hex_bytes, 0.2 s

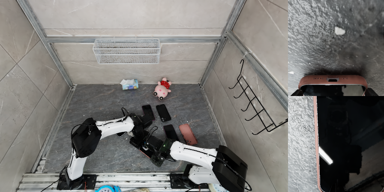R 77 864 232, -13 99 9, 60 1 80, 0. L -12 861 322, 17 97 -15, 61 1 79, 72. Camera 888, 0 77 64, 100 0 0

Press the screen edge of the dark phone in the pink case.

800800800800800800FFF8057FC821800800800384
